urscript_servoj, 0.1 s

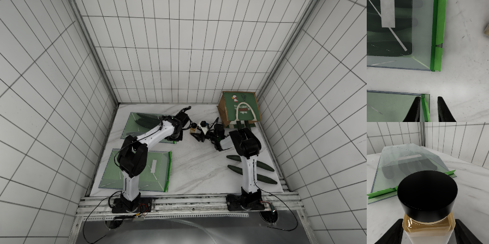R joints 16 130 56 58 -43 -8, 451 -53 39, 48 85 -21, 86 -50 -4, 63. L joints -37 110 91 -59 -14 -32, 354 93 102, 29 7 -95, -5 -99 -9, 21. Camera -137 67 909, 61 -4 -79, -2 -100 3
servoj([0.2747, 2.2604, 0.9787, 1.0061, -0.7441, -0.1418]) # right
rq_move(80) # right
servoj([-0.6399, 1.9248, 1.5885, -1.0327, -0.2390, -0.5509]) # left
rq_move(198) # left

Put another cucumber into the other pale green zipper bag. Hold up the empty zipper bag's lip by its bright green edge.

servoj([0.2529, 2.1993, 0.9354, 1.0262, -0.7982, -0.1708]) # right
rq_move(78) # right
servoj([-0.8116, 1.8420, 1.5058, -1.2823, -0.3394, -0.7970]) # left
rq_move(135) # left
